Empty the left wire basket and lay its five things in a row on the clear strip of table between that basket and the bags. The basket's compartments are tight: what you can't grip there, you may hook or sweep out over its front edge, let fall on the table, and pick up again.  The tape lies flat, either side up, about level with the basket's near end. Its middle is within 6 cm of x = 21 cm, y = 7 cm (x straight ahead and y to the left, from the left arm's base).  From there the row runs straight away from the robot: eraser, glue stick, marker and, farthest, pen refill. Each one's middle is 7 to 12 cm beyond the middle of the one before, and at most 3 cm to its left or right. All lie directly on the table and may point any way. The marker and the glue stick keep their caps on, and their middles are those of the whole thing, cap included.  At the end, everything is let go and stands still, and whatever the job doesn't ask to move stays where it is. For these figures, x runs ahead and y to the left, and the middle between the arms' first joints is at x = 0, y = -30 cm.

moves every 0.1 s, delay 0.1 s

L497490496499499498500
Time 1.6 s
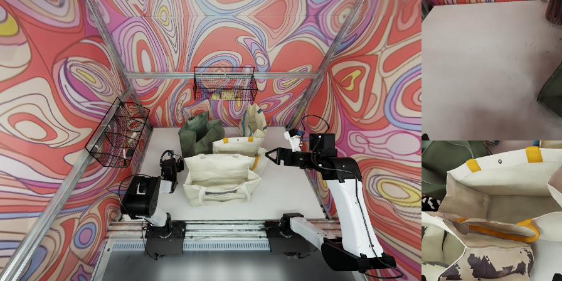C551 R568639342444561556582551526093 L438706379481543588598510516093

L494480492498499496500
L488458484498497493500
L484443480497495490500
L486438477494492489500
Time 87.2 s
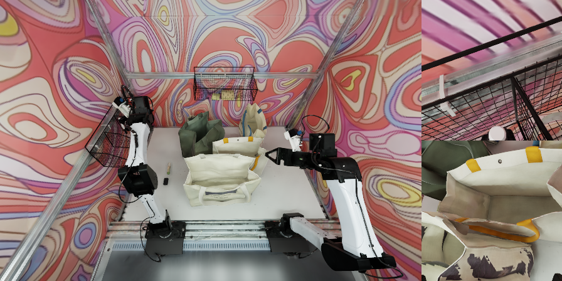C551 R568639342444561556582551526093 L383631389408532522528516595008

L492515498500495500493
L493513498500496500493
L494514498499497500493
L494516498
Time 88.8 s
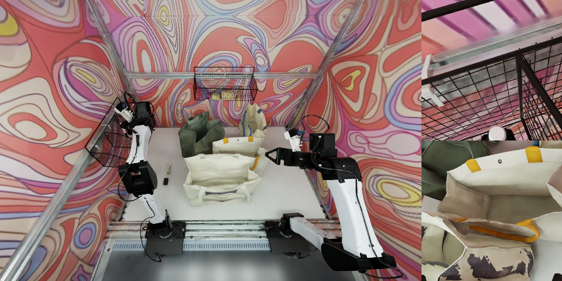C551 R568639342444561556582551526093 L381639389407531518523516596008

L500500497
L500500498
hold
hold
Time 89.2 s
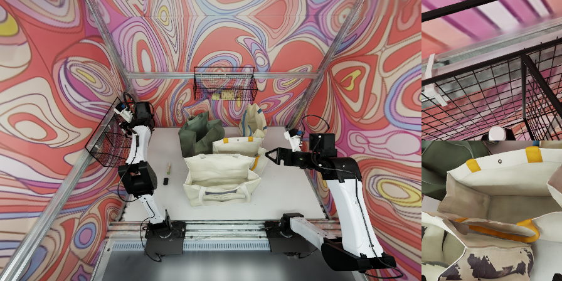C551 R568639342444561556582551526093 L381639388407531517523516596008

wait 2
L501501499
L501502499
L501504499
L501503500
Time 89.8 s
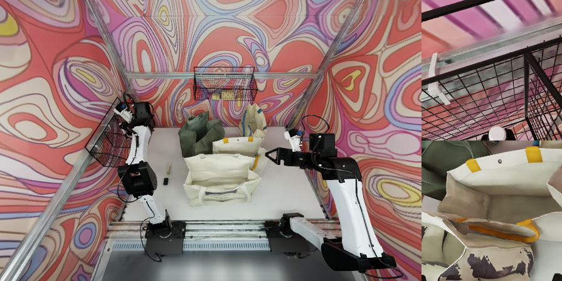C551 R568639342444561556582551526093 L381639388407531517523517596008

L500503502
L500503503
L500503503
L500503503
L500503503
L500503503
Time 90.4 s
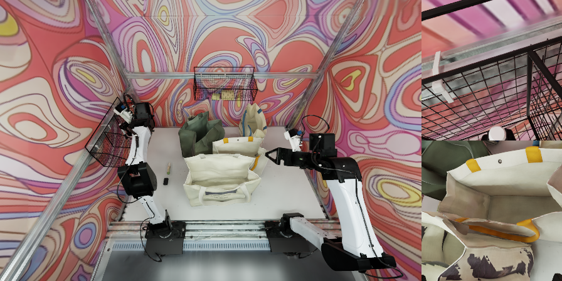C551 R568639342444561556582551526093 L381639387407531517523516596008

L500503503
L500503502
L500503502
L500503502
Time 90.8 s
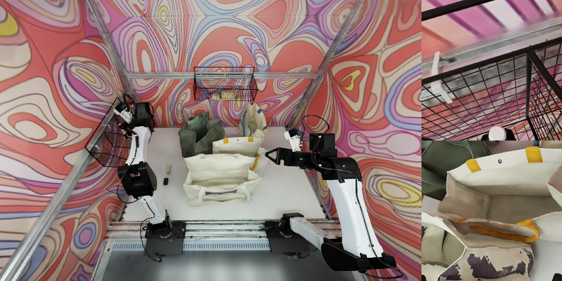C551 R568639342444561556582551526093 L381639387406531517523516596008

L500503502
L500503502
L500503502
L500503501
L500503501
L500502501
L500502501
L502502501
L503502501500500499493
L506501501501499499493
L509501502502499499493
L511501501503499499493
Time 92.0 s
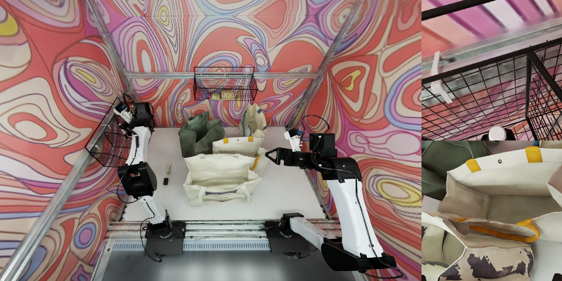C551 R568639342444561556582551526093 L381639387407531517523515596008

L513501502503499500493
L515501502504499500493
L515501502504499500493
L514501500504498500493
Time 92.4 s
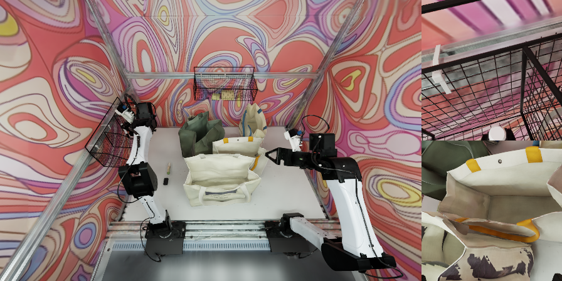C551 R568639342444561556582551526093 L383639388407531518522511597008

L514501499504497500493
L514501499504497500493
L515501499504498500493
L514501500503498500493
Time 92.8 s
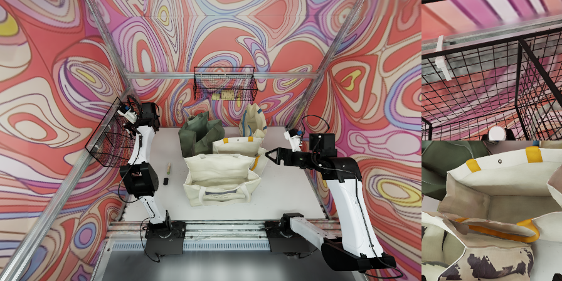C551 R568639342444561556582551526093 L387639388406530518520506598008

L512501500
L509501500
L506501501
L504495501
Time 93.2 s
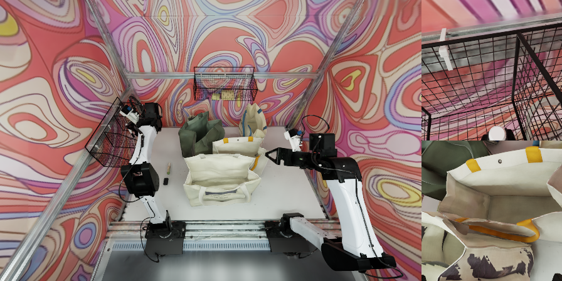C551 R568639342444561556582551526093 L389639388406530517519503598008

L503490501
L503480501500502500493
L504471500502503499493
L508459498503507498493
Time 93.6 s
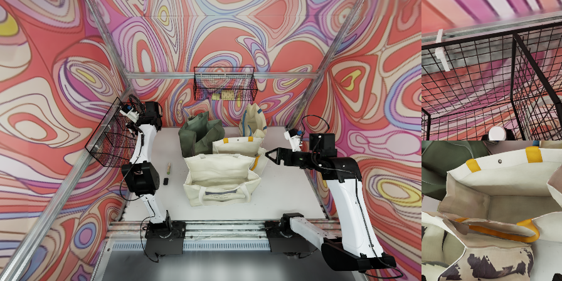C551 R568639342444561556582551526093 L389638388407531518520505598008

L511453497503511498493
L522454495500516496493
L532453493498519495493
L539454491499519494493
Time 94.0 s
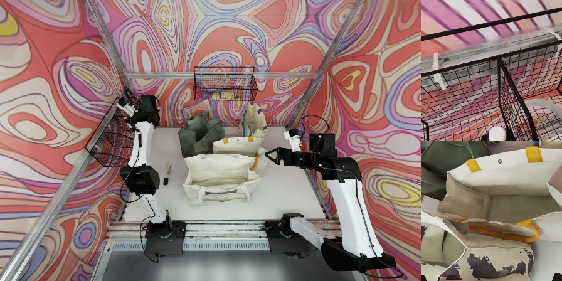C551 R568639342444561556582551526093 L393629390411535528531503595008

L537464489499517495493
L531481489497513496493
L525490489496510496493
L520485489499508497493
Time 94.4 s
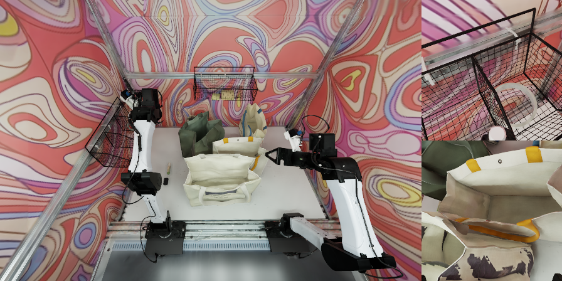C551 R568639342444561556582551526093 L403621390419542542547502588008

L516482490501506498493
L513487492501505499493
L512489493501504499493
L512489493501504499493
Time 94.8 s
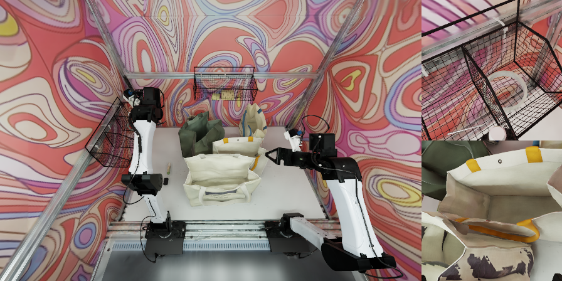C551 R568639342444561556582551526093 L408620389424545547553502585008

L512488493502503499493
L512486493503503500493
L508487494503502500493
L505487494504501500493
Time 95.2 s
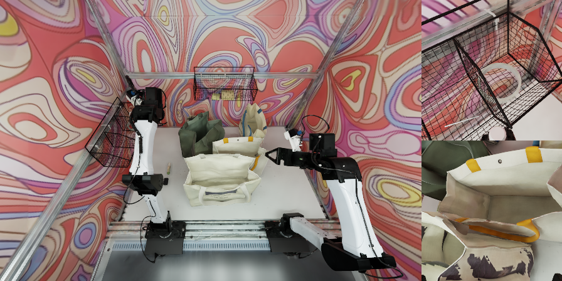C551 R568639342444561556582551526093 L411621389427548549557503582008

L502486493504500501493
L501485493505499501493
L501485493505499501493
L501485493505499501493
L500485493504499501493
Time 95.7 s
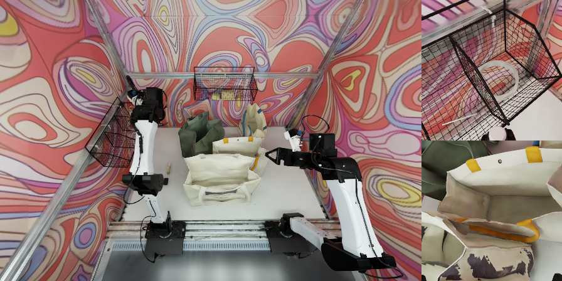C551 R568639342444561556582551526093 L412621389428549549558503582008

L500486493504499501493
L498487493504499501493
L498493495
L498497498
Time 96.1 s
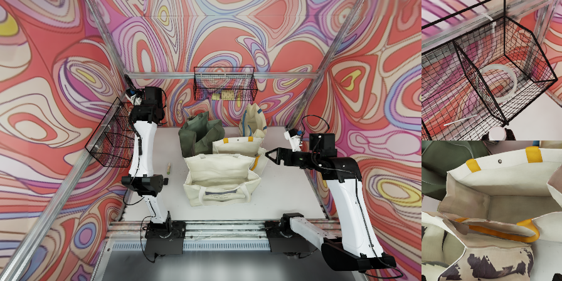C551 R568639342444561556582551526093 L413618387428547551558501582008

L499502502
L500505504
L500505505
L500505504
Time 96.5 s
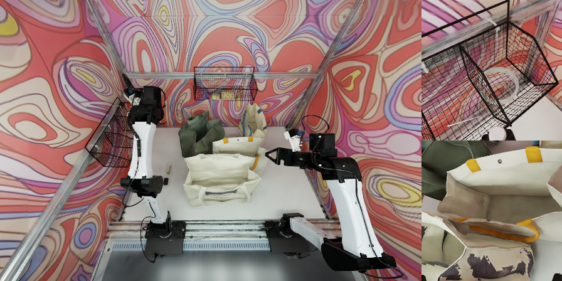C551 R568639342444561556582551526093 L412616386427546551557500582008

L500505504
L500505504
L500504503
L500502502
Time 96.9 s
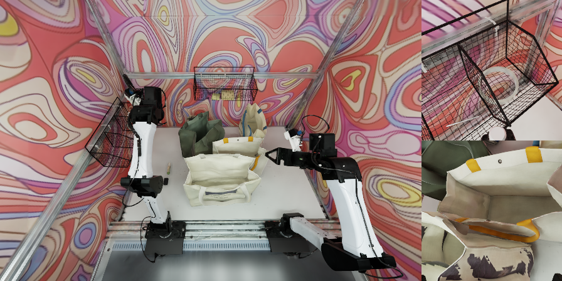C551 R568639342444561556582551526093 L412617387427546551557500582008

L500503502
L493501498500496502493
L486500493501493504493
L474501487502487508493
L465500480503483511493
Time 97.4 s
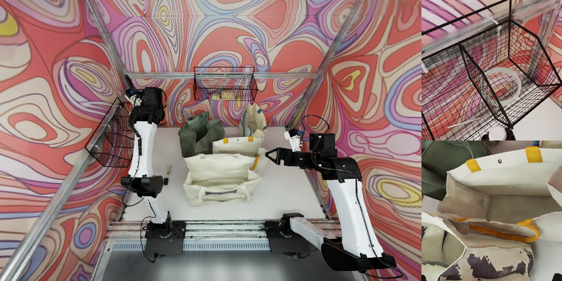C551 R568639342444561556582551526093 L411619387425545548555503583008

L458497477503481514493
L457495479501481517493
L466495483500485514493
L472502489497487512493
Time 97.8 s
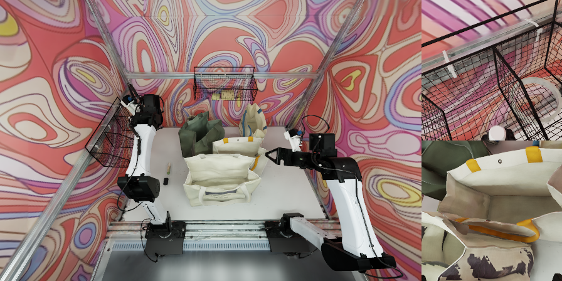C551 R568639342444561556582551526093 L400625384413536533539512591008

L474505491496488510493
L474510490495487507493
L476515490494488503493
L485513494495491501493
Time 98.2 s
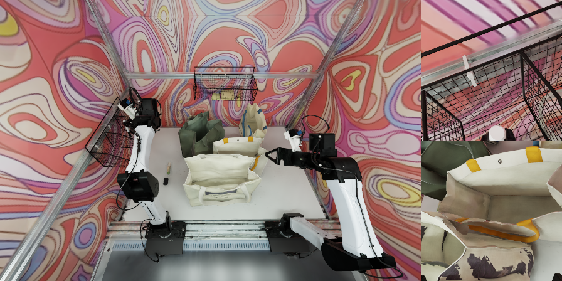C551 R568639342444561556582551526093 L392629382407530521527520594008

L489514494495493500493
L491510492496494499493
L491507491497493499493
L492504492498494499493
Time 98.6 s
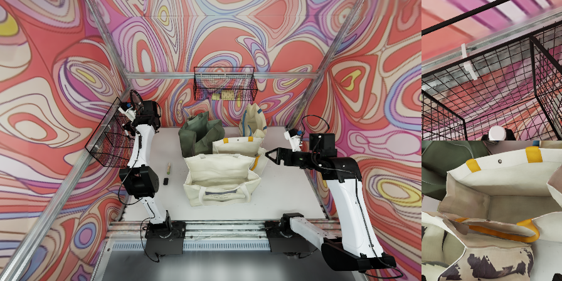C551 R568639342444561556582551526093 L389635382406531513522526594008

L494505492499496500493
L496505491499497500493
L496506491499497500493
L496501492
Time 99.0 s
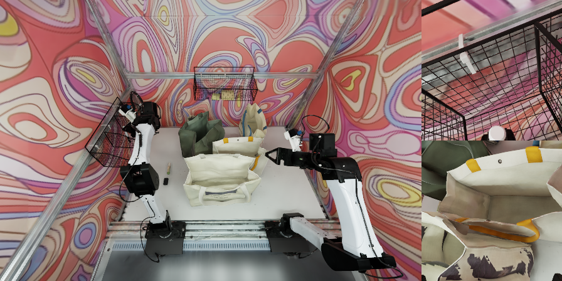C551 R568639342444561556582551526093 L388639382406532510520528594008

L496501492
L496503492
L497503492
L498503492
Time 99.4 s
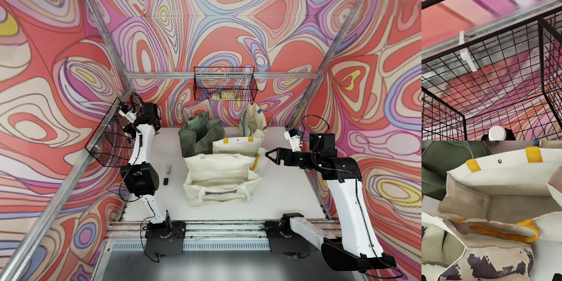C551 R568639342444561556582551526093 L387639381405531509517527595008

L498503493
L499503493
L499503493499500497493
L499503493499500497493
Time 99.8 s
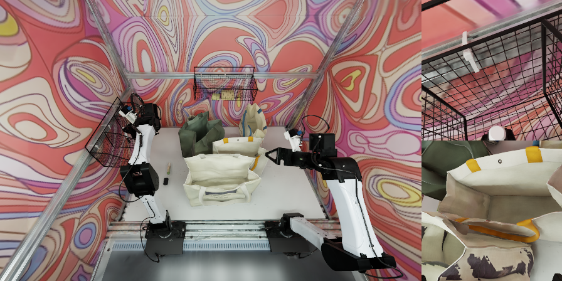C551 R568639342444561556582551526093 L387639381405530508516526595008

L499503494498500497493
L499503495498501498493
L500503496497501498493
L500503498497501499493
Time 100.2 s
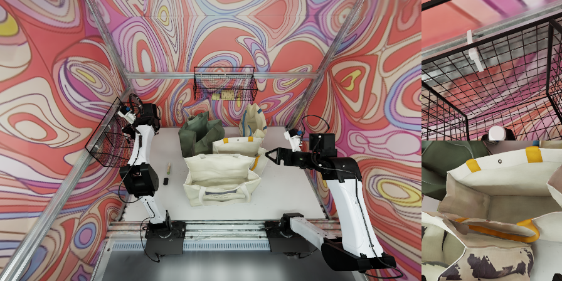C551 R568639342444561556582551526093 L387639380405531508516525595008

L501503500
L501502501
L501502501
L500502501
L500502501
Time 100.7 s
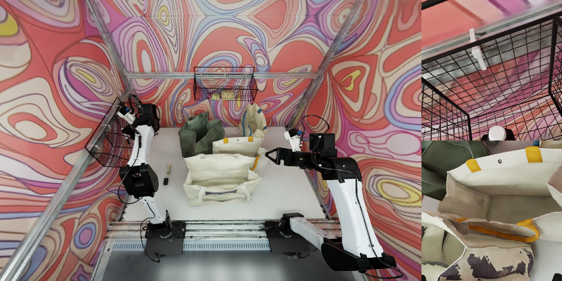C551 R568639342444561556582551526093 L387639379405531508517525595008

L500502501
L500502501
L500502501
L500502501
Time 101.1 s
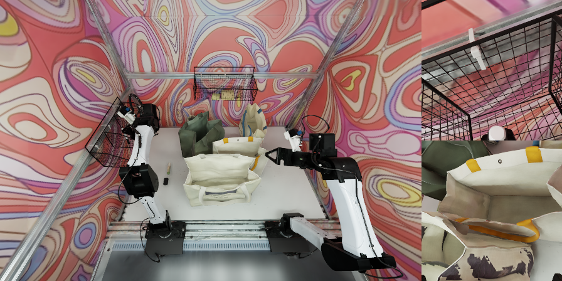C551 R568639342444561556582551526093 L387639379405531508517527595008

hold
L501502502501500499493
L502501503
L503501505503500500493
L504501508505499500493
L504501511507499500493
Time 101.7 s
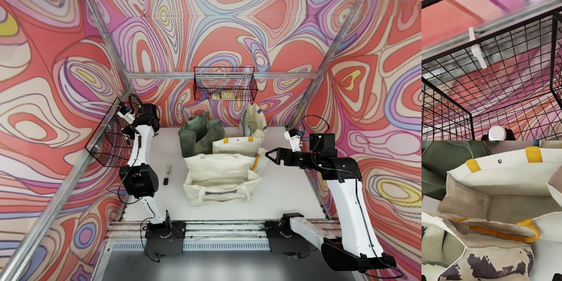C551 R568639342444561556582551526093 L387639379406532508517528594008

L505500513508499500493
L505501513508499501493
L505500514509499501493
L505500514510499500493
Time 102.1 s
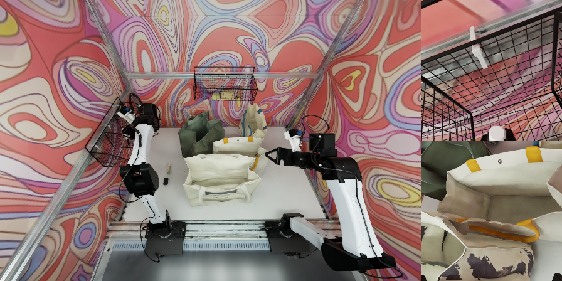C551 R568639342444561556582551526093 L387639379406532506516528595008

L504499513510500500493
L503494513510500500493
L502489512510501500493
L500490518515501500493
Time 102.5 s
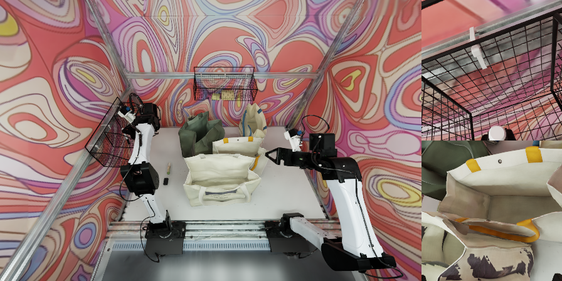C551 R568639342444561556582551526093 L387639380406532506515528595008

L498491521520501500493
L499496520519501501493
L501501517516500502493
L501500512513500501493
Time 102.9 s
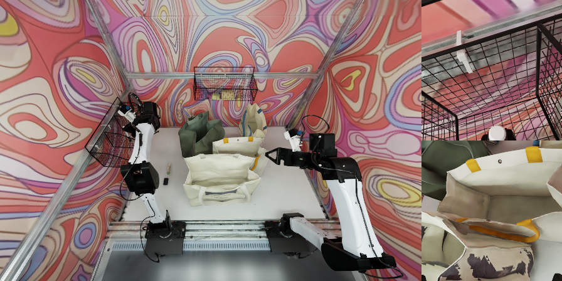C551 R568639342444561556582551526093 L387639383406532510517520596008

L503498509511501500493
L506499509510502499493
L508499508509502499493
L510499507509502499493
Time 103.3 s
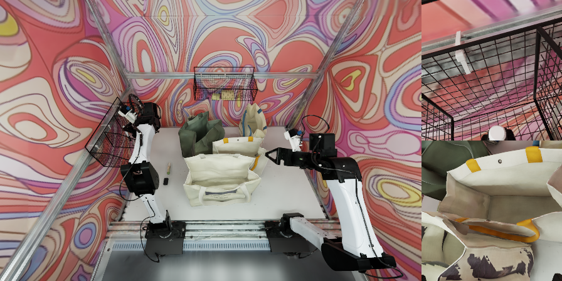C551 R568639342444561556582551526093 L387640384405530510516518597008

L512499507509502499493
L514499507509502499493
L516499507509503499493
L516499506508503499493
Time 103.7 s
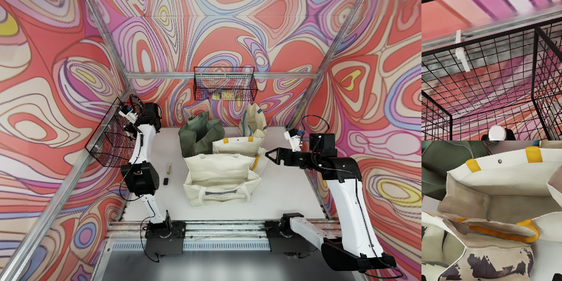C551 R568639342444561556582551526093 L388640384405530511516516597008

L515499504508502499493
L513499505508502499493
L511499504507502499493
L508496504507501499493
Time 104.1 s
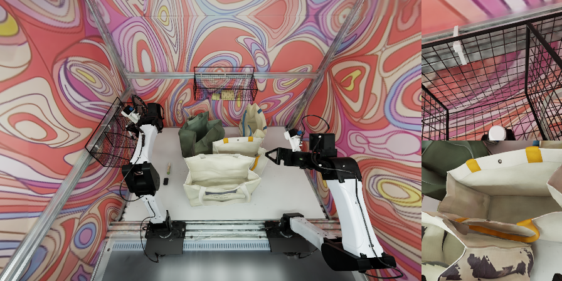C551 R568639342444561556582551526093 L391640384405530513517513598008

L507492504506502498493
L506483504507503498493
L505474505507505498493
L507462505510508498493
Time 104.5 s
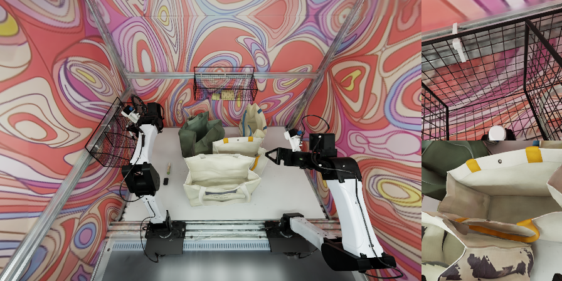C551 R568639342444561556582551526093 L392639384407533514520513597008

L508449504512511498493
L517440502512515496493
L527431499512517495493
L534437496511517495493
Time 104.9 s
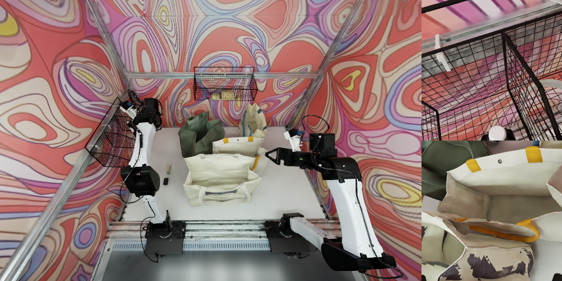C551 R568639342444561556582551526093 L394633387412539526532511594008

L535452494508515496493
L530472494504513496493
L524478496504510497493
L518476496506507498493
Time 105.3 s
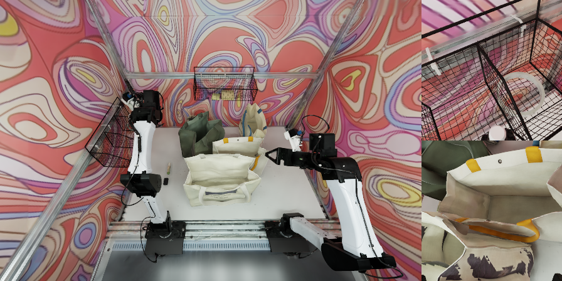C551 R568639342444561556582551526093 L405623387420545540548507587008

L515475496508505499493
L513476497508503500493
L512479498508503500493
L511477499509502500493
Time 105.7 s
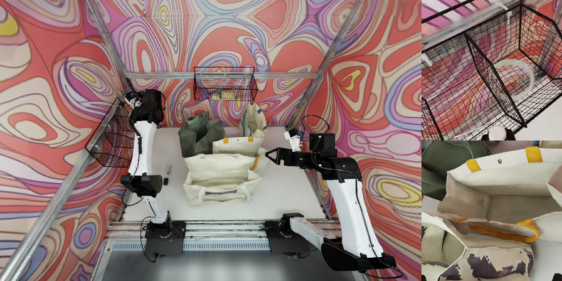C551 R568639342444561556582551526093 L409623386425549544554508584008

L510479500510502500493
L510478500510502500493
L507479500510501500493
L504478499511500500493
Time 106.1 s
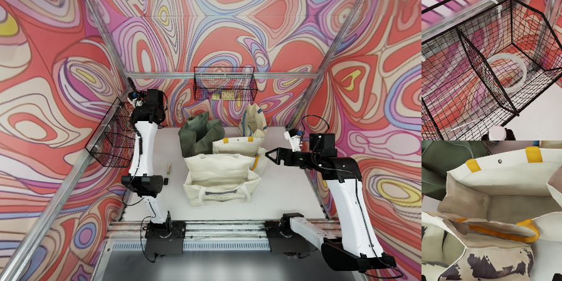C551 R568639342444561556582551526093 L413623386428551546558508581008

L501476499511499501493
L501475499512498501493
L500475499512498502493
L500474499512498502493
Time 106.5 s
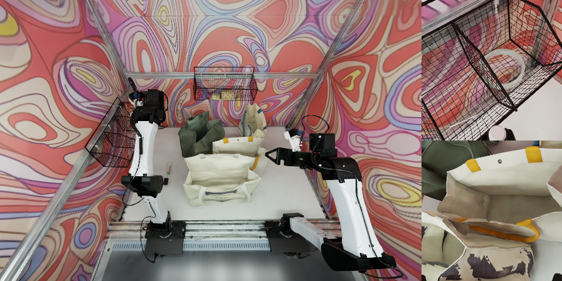C551 R568639342444561556582551526093 L413624386429552547559509580008

L500476500512498502493
L498478499511497502493
L497482498508497501493
L498490499505498501493
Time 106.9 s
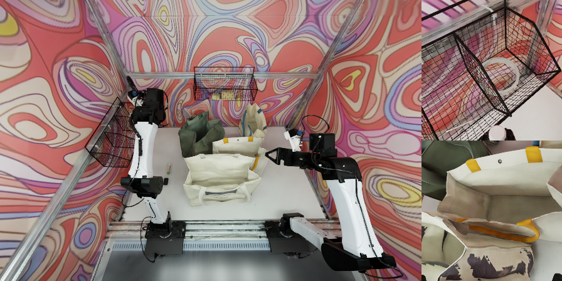C551 R568639342444561556582551526093 L414619386428548550558503581008

L499498500
L500506502
L501507502
L501506502
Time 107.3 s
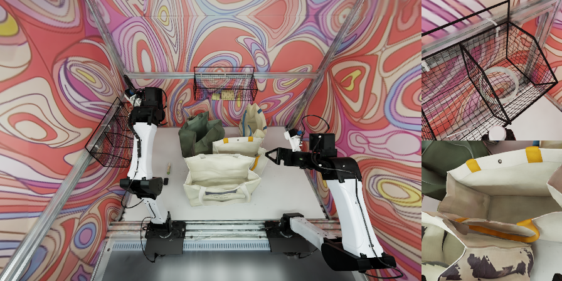C551 R568639342444561556582551526093 L413616386427545551557500582008

L501505502
L501505502
L500505501
L500505501
L500504501
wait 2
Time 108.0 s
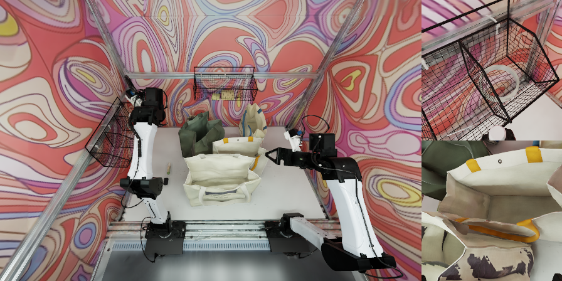C551 R568639342444561556582551526093 L413617386427545551557501582008

hold
L492500497500497501493
L484498494501493502493
L471501490502487505493
L459503486503482508493
L465502487503484507493
L467500488505485508493
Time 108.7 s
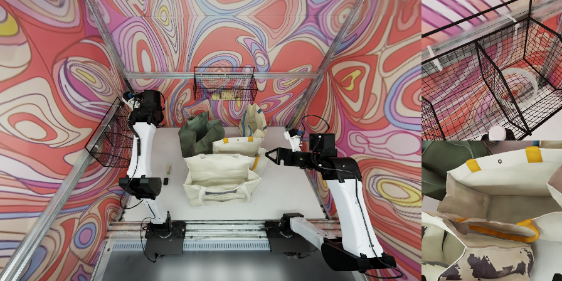C551 R568639342444561556582551526093 L406622384420544541548506587008

L468500488507485510493
L473501489505487508493
L474505491505487508493
L476506493505487509493
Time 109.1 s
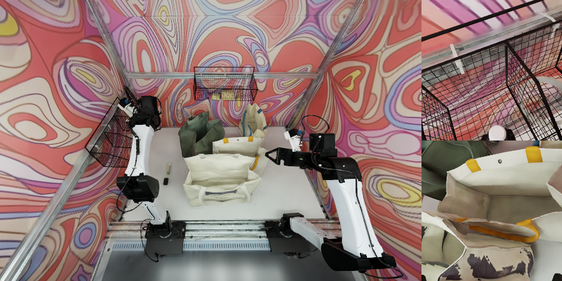C551 R568639342444561556582551526093 L397627382413539531537509593008

L479517493502485507493
L482519493502485506493
L488515495503487505493
L490522496501489504493
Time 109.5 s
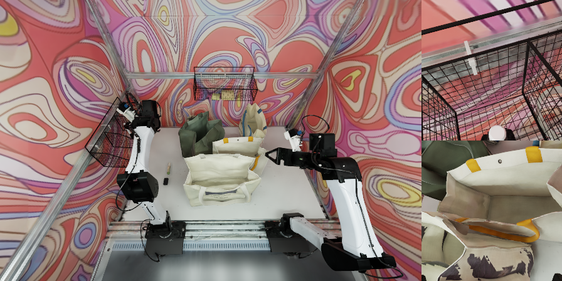C551 R568639342444561556582551526093 L393632380408534521526510596008

L492522498500492503493
L493519498501494502493
L494511498502495502493
L495505499502496502493
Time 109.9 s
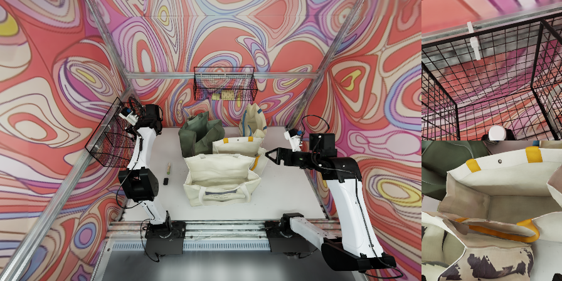C551 R568639342444561556582551526093 L392639380407533516520511597008

L498502499501497502493
L500502499500497502493
L503502500500497502493
L505502500499497502493
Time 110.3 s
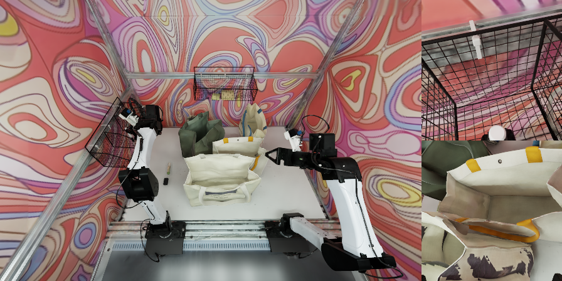C551 R568639342444561556582551526093 L391639380406532515519508598008

L507502501499498502493
L509502502
L508502502
L507502502
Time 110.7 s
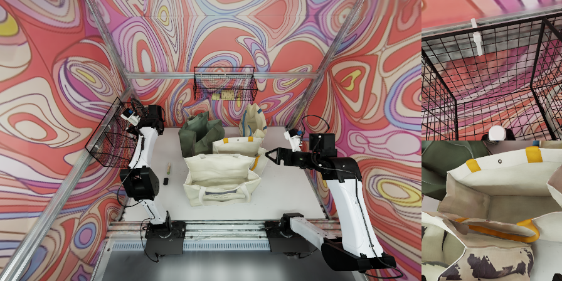C551 R568639342444561556582551526093 L393639380406531514517508598008

L504502501
L502502500
L499496500
L497490501
